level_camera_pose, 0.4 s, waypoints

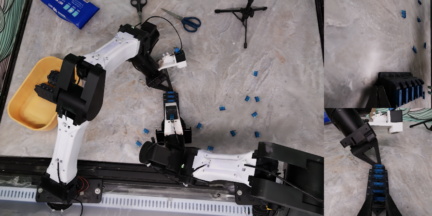R 9 777 229, -4 41 91, 100 -4 6, 17. L 1 826 335, 59 69 -41, 13 -58 -80, 0. Camera 845, -3 95 31, 100 3 0
R502694307496541591600496506017 L500707334559569459513442420000

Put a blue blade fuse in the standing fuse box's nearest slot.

R502693308496539592600498505003 L498712334554574460516444418000
